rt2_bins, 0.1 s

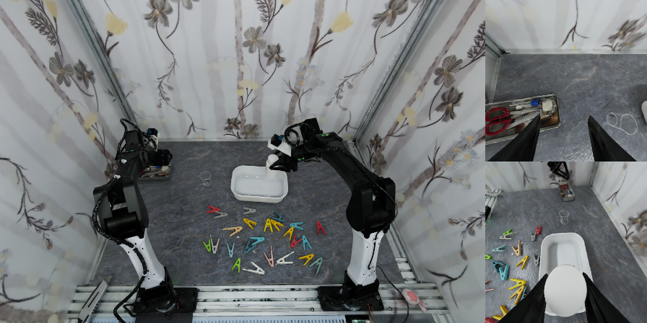R 435 -70 201, 13 77 -62, 99 -17 0, 46. L 520 393 141, 67 -20 -71, -13 -98 15, 65. Camera -127 56 891, 64 -1 -77, -1 -100 0

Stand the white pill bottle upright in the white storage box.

0 128 128 128 128 128 128 173 129 137 127 130 132 137 81
